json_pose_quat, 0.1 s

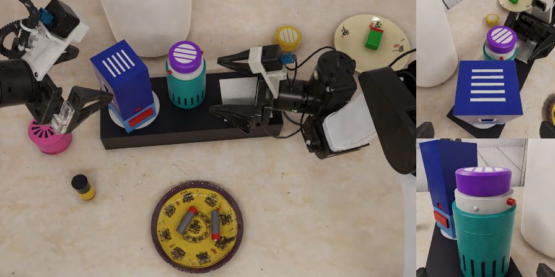R 399 -40 96, 16 99 0, 99 -16 -1, 92. L 344 158 211, 48 -66 -58, -80 -60 1, 89. Camera 3 -2 745, 41 -2 -91, -1 -100 2
{"right": {"position": [0.399, -0.040, 0.096], "rotation": [0.462, -0.539, -0.457, -0.536], "gripper": 0.092}, "left": {"position": [0.344, 0.158, 0.211], "rotation": [0.209, 0.794, -0.398, 0.408], "gripper": 0.089}}

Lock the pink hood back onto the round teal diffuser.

{"right": {"position": [0.399, -0.038, 0.095], "rotation": [0.464, -0.539, -0.458, -0.534]}, "left": {"gripper": 0.090}}
